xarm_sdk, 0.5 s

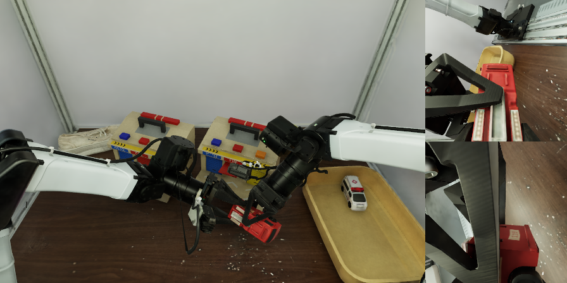R 185 -75 164, -31 61 -73, 68 -39 -62, 48. L 197 -42 169, -29 -91 -30, -35 40 -85, 41. Camera -177 16 669, 78 -1 -63, -1 -100 0
right.set_servo_cartesian([185.2, -75.0, 164.1, -139.4, -16.8, 45.9])
right.set_gripper_position(461)
left.set_servo_cartesian([196.9, -42.5, 168.9, -109.7, -25.7, 171.1])
left.set_gripper_position(395)

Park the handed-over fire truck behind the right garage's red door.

right.set_gripper_position(662)
left.set_servo_cartesian([196.0, -41.5, 167.9, -109.7, -26.2, 171.1])
left.set_gripper_position(0)
